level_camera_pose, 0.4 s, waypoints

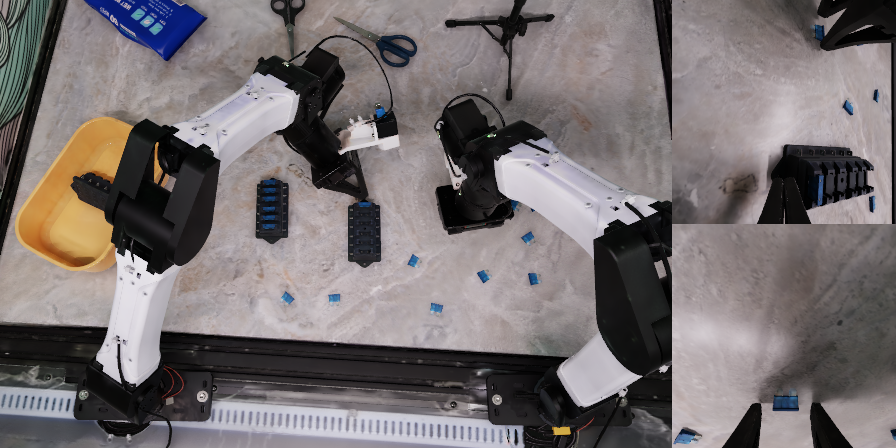R 178 825 269, 0 100 -2, 99 0 16, 33. L 16 813 318, 57 72 -39, 10 -53 -84, 0. Camera 845, -3 95 31, 100 3 0
R544706317500600498599500516033 L504703330557572461510447416000

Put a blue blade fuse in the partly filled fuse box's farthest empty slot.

R545708316500600499599500515033
